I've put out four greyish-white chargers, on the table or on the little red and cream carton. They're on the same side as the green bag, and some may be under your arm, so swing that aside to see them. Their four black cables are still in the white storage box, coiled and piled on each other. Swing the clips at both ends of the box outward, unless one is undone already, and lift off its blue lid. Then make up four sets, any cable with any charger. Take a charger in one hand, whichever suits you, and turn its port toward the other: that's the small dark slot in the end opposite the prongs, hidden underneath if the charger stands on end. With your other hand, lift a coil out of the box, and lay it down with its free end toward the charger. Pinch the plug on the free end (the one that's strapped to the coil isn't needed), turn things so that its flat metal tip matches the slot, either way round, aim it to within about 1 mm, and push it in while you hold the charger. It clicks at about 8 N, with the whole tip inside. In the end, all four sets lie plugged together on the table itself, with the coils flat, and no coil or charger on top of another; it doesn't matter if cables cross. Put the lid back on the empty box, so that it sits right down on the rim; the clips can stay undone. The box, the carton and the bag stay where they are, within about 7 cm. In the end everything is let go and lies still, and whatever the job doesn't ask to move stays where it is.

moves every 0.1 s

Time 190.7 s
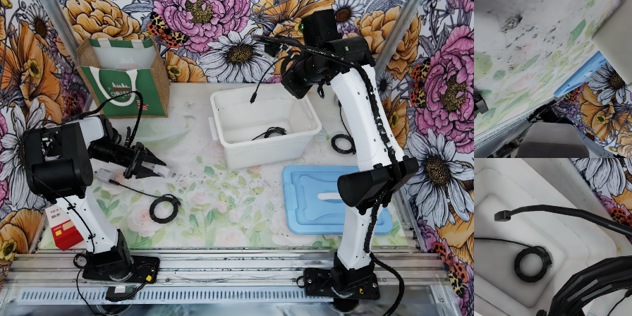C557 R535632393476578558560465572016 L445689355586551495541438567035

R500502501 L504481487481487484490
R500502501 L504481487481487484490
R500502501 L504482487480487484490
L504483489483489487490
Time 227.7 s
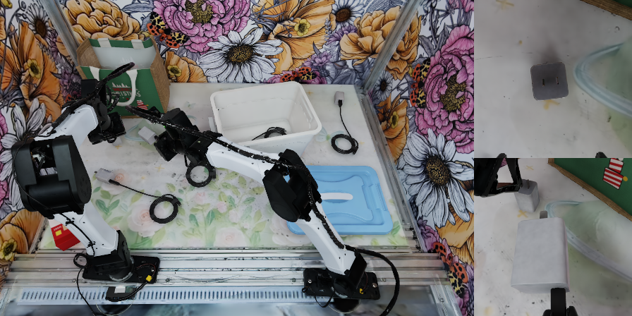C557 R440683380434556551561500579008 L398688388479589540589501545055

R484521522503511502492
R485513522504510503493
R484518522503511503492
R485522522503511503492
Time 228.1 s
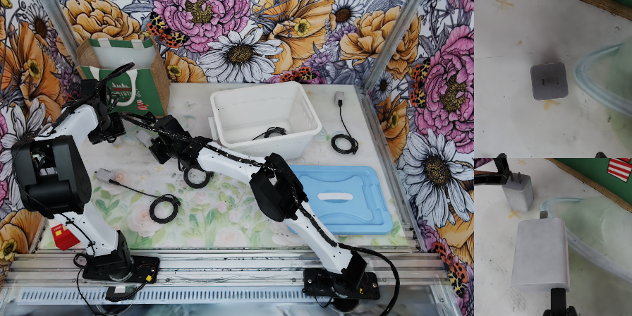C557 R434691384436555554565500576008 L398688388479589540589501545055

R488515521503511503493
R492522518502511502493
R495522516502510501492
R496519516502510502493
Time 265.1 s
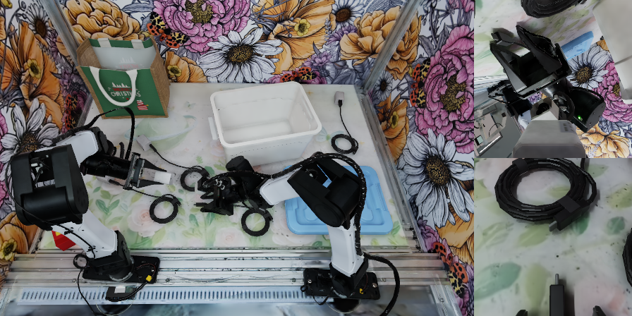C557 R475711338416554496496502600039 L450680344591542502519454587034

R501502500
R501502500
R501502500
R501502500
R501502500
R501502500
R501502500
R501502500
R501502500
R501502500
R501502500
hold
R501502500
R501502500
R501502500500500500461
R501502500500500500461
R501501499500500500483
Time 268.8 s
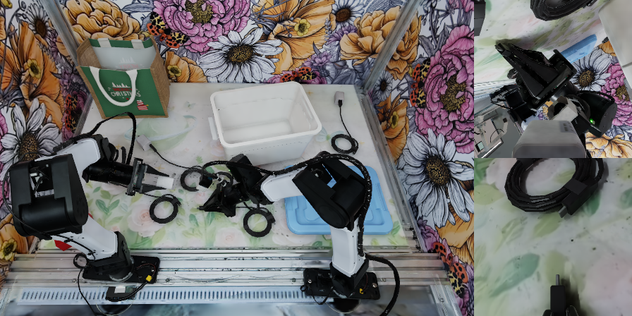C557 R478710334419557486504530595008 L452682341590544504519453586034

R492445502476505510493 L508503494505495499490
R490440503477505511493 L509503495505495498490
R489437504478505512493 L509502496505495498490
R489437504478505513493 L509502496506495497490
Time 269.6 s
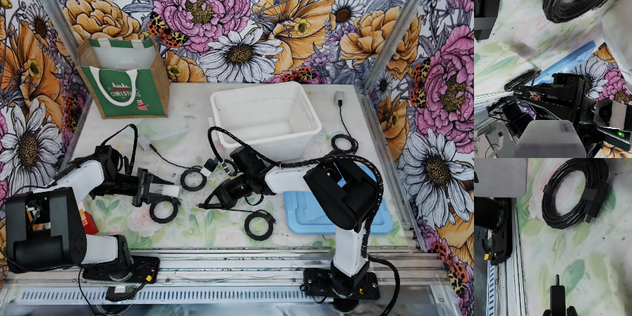C557 R478699331416546472518573566008 L456685336588545513515448584034

R490449508496500512493 L504499500504497497490
R490449508497500512493 L504498500504498497490
R490448509497501513493 L505499499505498497490
R491448509497501513493 L505499498505498497490
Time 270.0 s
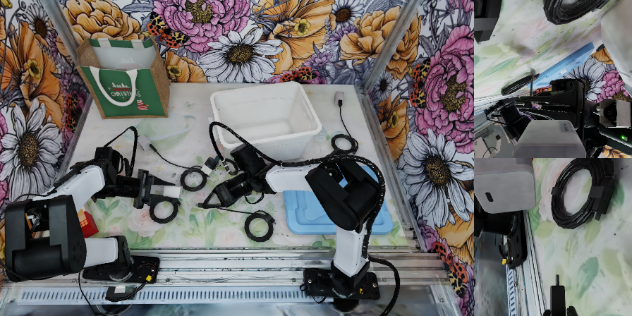C557 R478696330415543469521581556008 L457686336588545515513447584034

R491448509498501513493 L505499498505498497490
R491451509502500513493 L504497500504499497490
R491454510505499513493 L503497502504499497490
R491457510508498513493 L503497502504500497490
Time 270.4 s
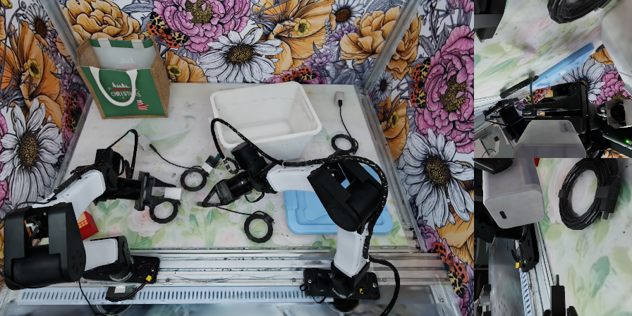C557 R478694330414541468522585549008 L457686335588545516512447584034

R492458510509498513493 L502497502504500497490
R492458510509498513493 L502497501504500497490
R492458510510498513493 L502497500503500497490
R492463510509498512493 L502497500502500498490
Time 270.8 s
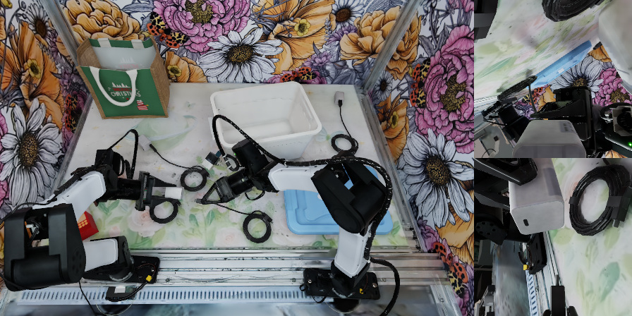C557 R477689331412537469517584551008 L458686335589543517511445583034

R493473508507498509493 L501498500
R496488504504499505493
hold
R500503499
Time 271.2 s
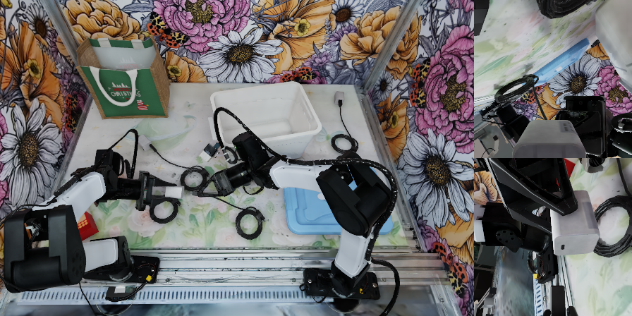C557 R475683333410532469510582556008 L458685335589542517510444582034

R501504499
R501505499
R501505499
R501505499
R501505499
R501504499
R501504499
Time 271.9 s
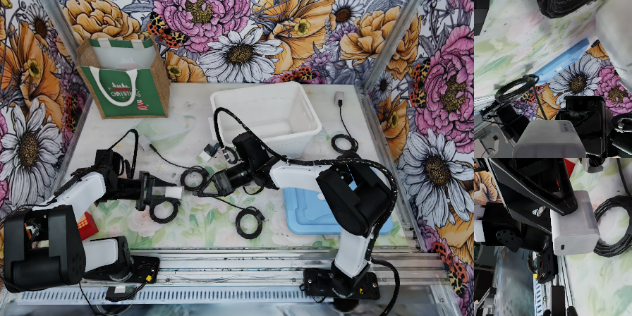C557 R475683333410532469510582556008 L458686335589542517510444582034

R501504499
R501503500
R500502500
hold
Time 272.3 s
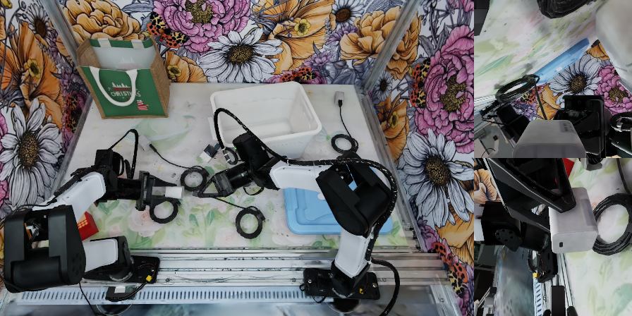C557 R476683333410532469511583555008 L458686335589542517510444582034

hold
L502499501501500499490
L504498502501500497490
L506497502502501496490
L507494504503501495490
L508494504503501496490
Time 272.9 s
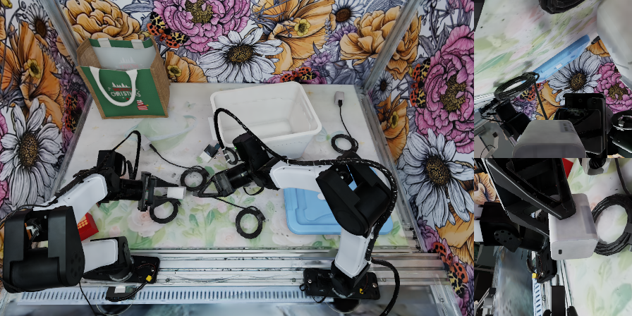C557 R476684333410532470511582556008 L460686335590540516510444582034

L508495503502502497490
L508496503502502497490
L507496503501502498490
L507497501501502498490
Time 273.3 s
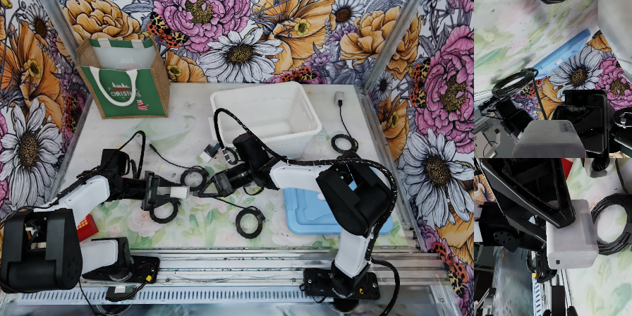C557 R476684333410533470511582555008 L462685335591538514511443582034

L507498500500503498490
L505498501
L503498502
L501498503
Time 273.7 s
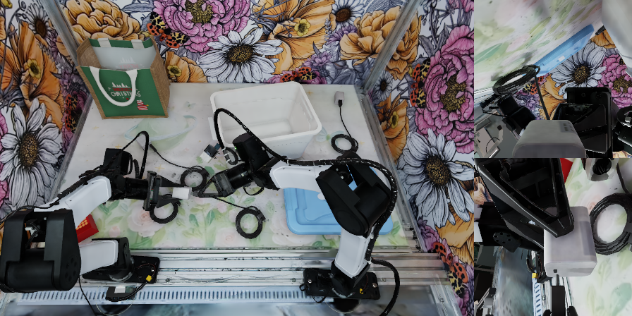C557 R476684333410533470511583555008 L463685334592538513512443581034

L501499503
L501499503
L501499503
L500499502
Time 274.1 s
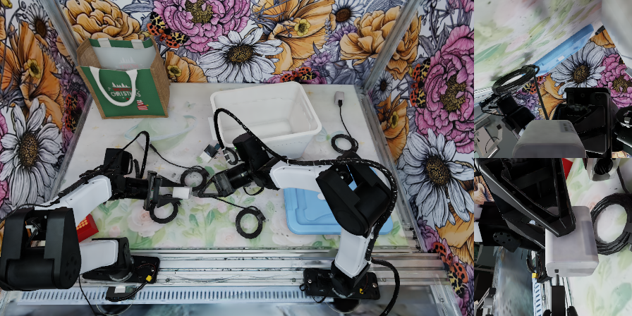C557 R476684333410533470511583555008 L463685335592537512512443582034

L500498502
L500498501
L500498501
L500498501
L500499501
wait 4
L500499501
L501499502
L502499502
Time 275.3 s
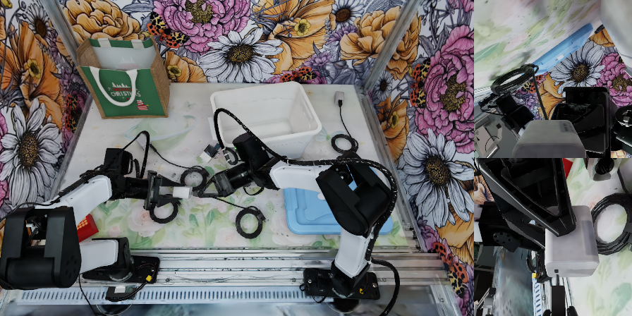C557 R476684333410533470511583555008 L464685335592537512512443581034

L502499502
L502499501
L502499501
L502500500
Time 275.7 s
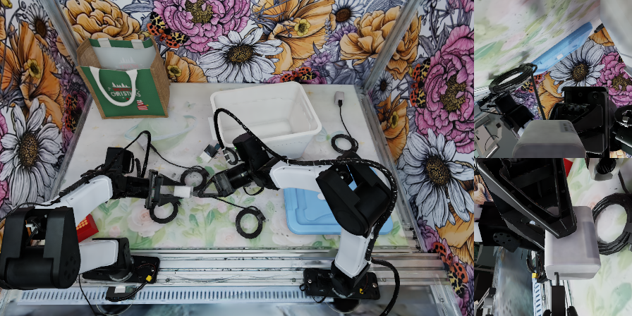C557 R476684333410533470511583555008 L464684335592536512512443581034

L502500500500501501490
L502501499
L502501498
L502501499
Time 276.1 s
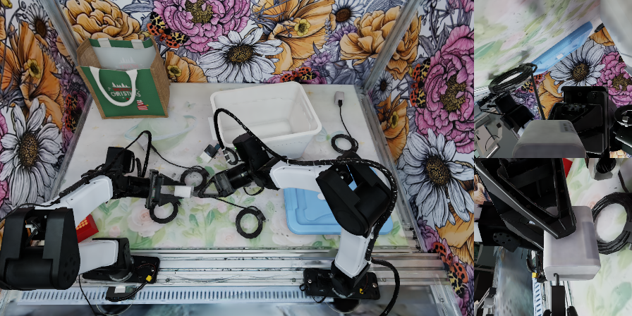C557 R476684333411533470512583555008 L465684335592537512512443581034

L502501499
L502501499
L501501499
L501501498
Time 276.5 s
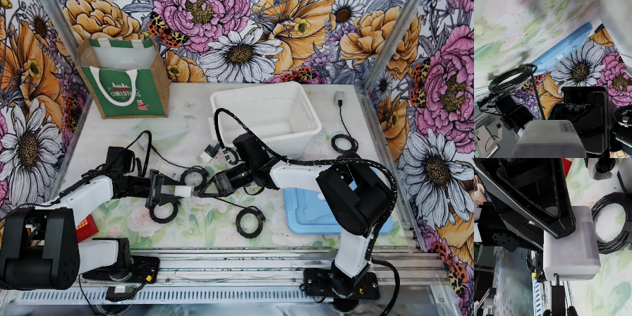C557 R476684333411533470512583555008 L465684336592537512512443581034

L501501498
L501501498
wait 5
R499496503502500502492 L500503498498500501490
R498492505503500503492 L499506497497500502490
R497490506504500504492 L499507496497500503490
R496487506505500504492 L498509495496499503490
R496486507506500505492 L498510495496499504490
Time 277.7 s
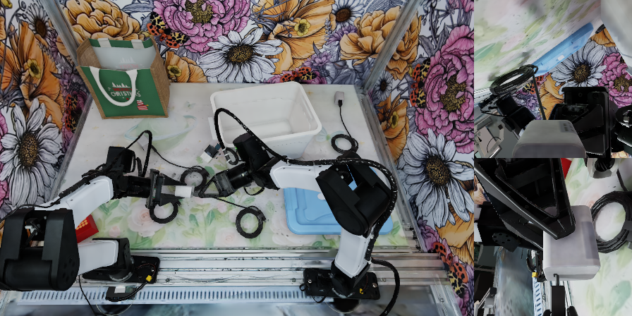C557 R476684333411533470512583554008 L465684335592538512513443581034

R496484507506500506492 L498511495495499504490
R496484507506500505492 L498511495495499504490
R496484507506500505492 L498511495495499503490
R496484507506500505492 L498511495495499503490
R496484507506500506492 L498511495495499503490
R495484507507500506492 L498511495495499503490
R495484507507500505493 L498510495495500503490
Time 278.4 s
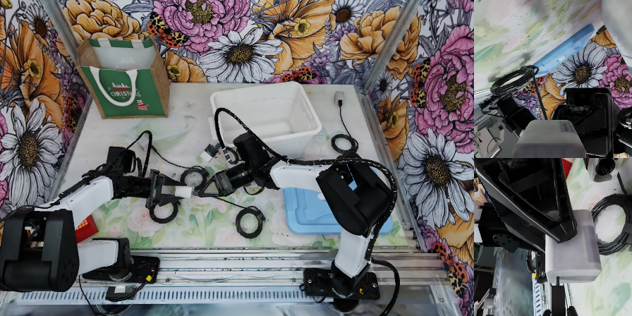C557 R476684333410532470511583555008 L465685335592538512513443581034

R496490504504500503493 L499505497497500501490
R497494502503500502492 L500502497498500500490
R497496501502500501492 L501500498499501499490
R497499500501500500493 L501498499500501498490
R498501498500500499493 L501496500
R499504498499500498492 L502494501501501497490
R499504499 L502494501501501497490
R499502499 L501495500501501497490
R499501500500500499493 L501497499
L501497499
L501497499
L501497499
L501497499
L501497499
L501497499
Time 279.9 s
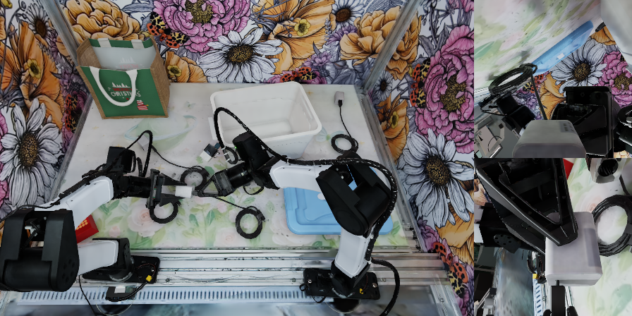C557 R475683333410532470511583555008 L465684335592537511513442580034

R500502501
R500503500
R500503501
R500503501
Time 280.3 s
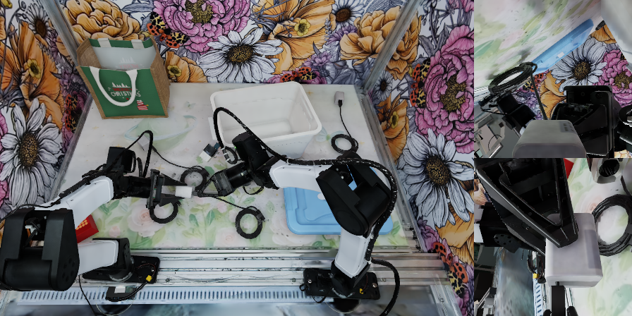C557 R475683333411533469511582555008 L465684335593536511513442581034

R501503501
R500502500
hold
R500502500
R501502501
R501502501
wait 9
R497499501502501501492 L503496497499502498490
R493496503505501502492 L506493494498503496490
R490493506507501503493 L508491491498505494490
R487490508510502504493 L510488488498506492490
R484487510512503505493 L512485485497508490490
R480484512514503506492 L514482482496509488490
R477480514517503508492 L515479479496511486490
R474477516519504509492 L517476476495512484490
R474477516519504509493 L517476476496512484490
R474476516519504509492 L517476476496512484490
R474476516519504509493 L517476476495512484490
R474476516519504509492 L517476476495512484490
R474476516519504509492 L517476476495512484490
R474476516519504509492 L517476476496512484490
R474476516519504509493 L517476476496512484490
R474476516519504509492 L517476477496512484490
R472474515520504510492 L518474475496513483490
R469471514521503511492 L519472473496514481490
R466469513522503512492 L520469471496515480490
R464466512523503513492 L521467470496516479490
R462463511524503514492 L522465468496516478490
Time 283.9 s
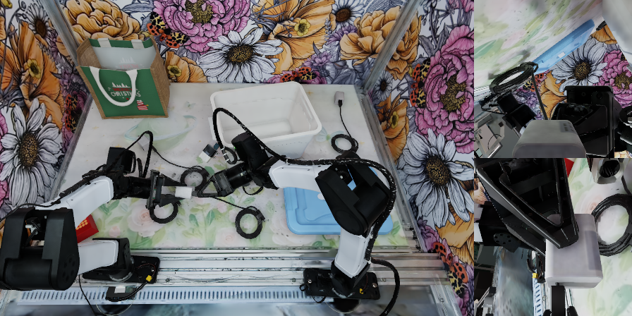C557 R475683333411533469511582556008 L465684335593536511513443581034

R459461510525503515493 L523463467496517477490
R459461511525503515492 L523463467496517477490
R461461512525503515492 L523463468497517477490
R500500500500500500492 L500500500500500500490
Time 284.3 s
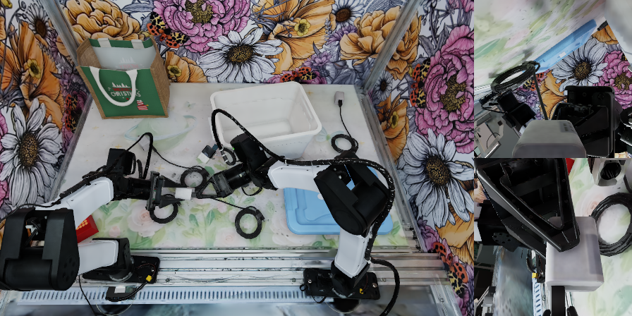C557 R474684332411533469511582556008 L465685334593536511513444582034

R500500500500500500492 L500500500500500500490
R500499499 L501499499
L501498499
L501498499
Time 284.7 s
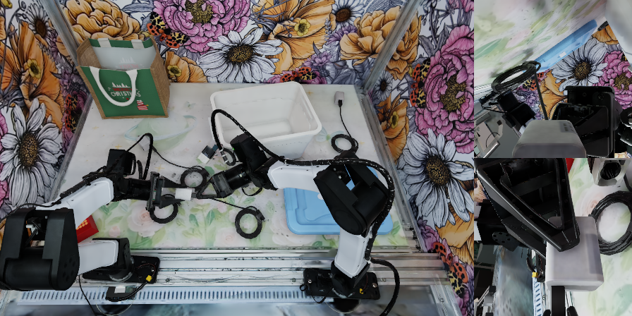C557 R475684332411533468511583555008 L465685334593536510512444582034

R499498500 L501497499
R499498500 L501497500
R499498500 L501497500
R499498501 L501497500
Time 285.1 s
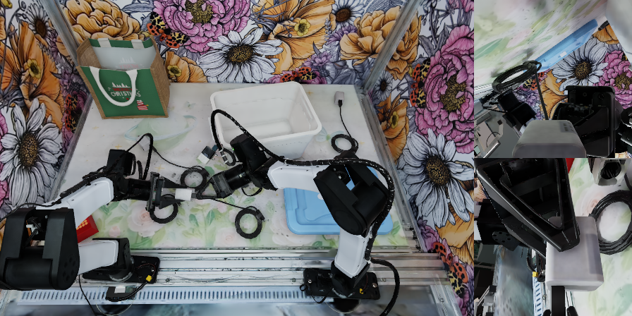C557 R474684332411533468511583555008 L465685334593536510513444582034

R499498501 L501497500
R499498501 L501497500
R499498501 L501497500
R499498501 L501497500
R499498501 L501497500500501499523
R499498501 L501497500500501499523
R499498501 L501497500500501500521
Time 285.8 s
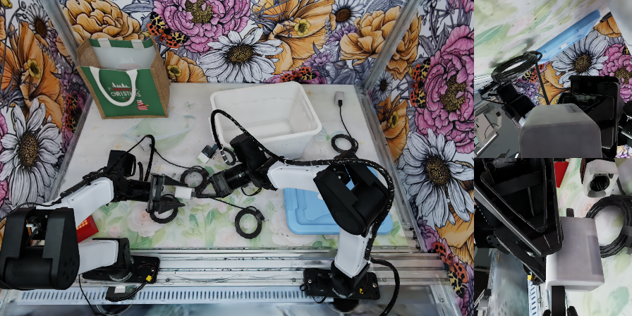C557 R474685333411535471513581557008 L466684332594532507512446583055

R500496497 L499502505502499503500
R501497495498498501492 L497504508503498505500
R501497495498497501492 L497505508503498505500
R501497495498498501492 L497505507503498505500
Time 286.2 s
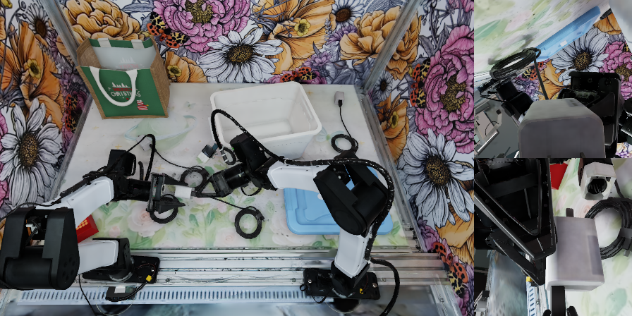C557 R474685334411535472513581557008 L466683332595532507512445583056

R501497495498498501492 L497505506502498504500
R501497496 L498505504501498503500
R501498496 L485498501
R501498497 L472493499
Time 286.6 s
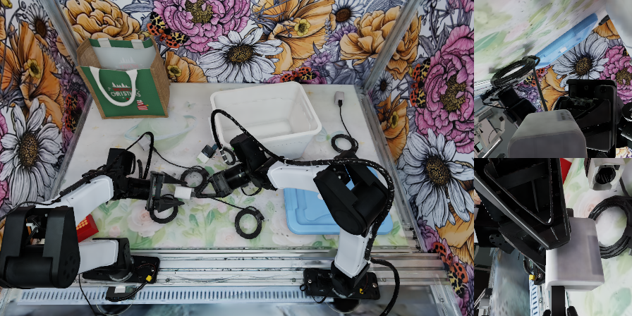C557 R474684333411533470511581557008 L464684334593535510512444582056

R501499498 L463488496
L464486486499503500500
R503505499507498500492 L478486479505509501500
R505511500516497500492 L491485479511513502500
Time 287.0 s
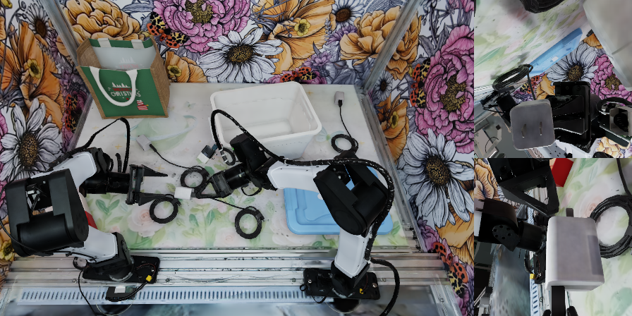C557 R474684332411533469510580559008 L451681337592537513513440579056

R507516501523496500492 L501485483515515504500
R509520502527496499492 L503487489517514505500
R511523502528497498492 L504488493518513506500
R511524502530497498492 L505489495520513506500
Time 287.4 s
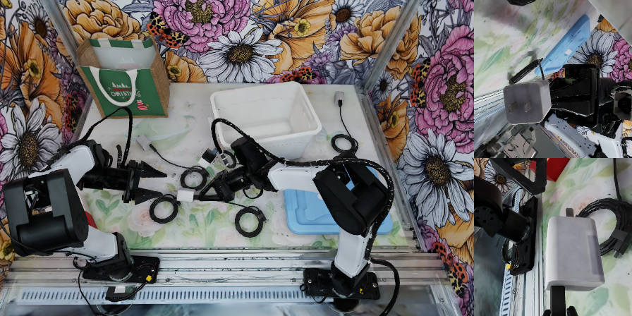C557 R476689332412538472505566575008 L451678336591542509527428563056

R511523503531497498492 L504488496520513506500
R510520504532497499492 L503489498520513507500
R509517505533496500492 L503489498521512507500
R508515506534496500492 L503489498521512507500
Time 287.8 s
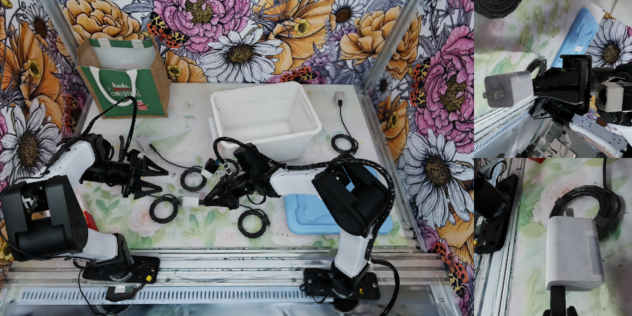C557 R479696332414545478501545589008 L452675337588547507540419542056

R508513506534496500492 L503489498522512507500
R508512506534496500492 L503490501522512507500
R508511507533497501492 L503490502523513507500
R507511508533497501492 L502490502524513507500
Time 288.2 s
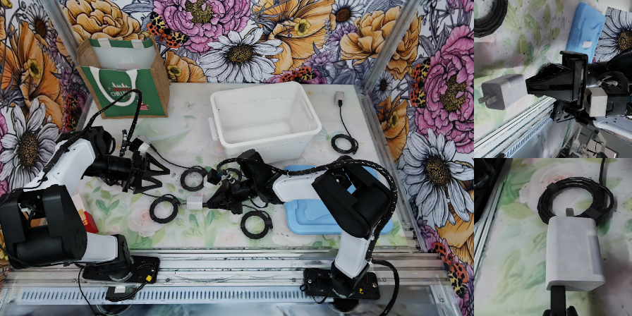C557 R481700332414549486495519598008 L453672339585552508550416519056

R505512508525498501492 L502490503524513508500
R503513507518500500492 L502490503525512508500
R502514507511501500492 L502490503525513508500
R502519505507502499492 L502490503525513508500
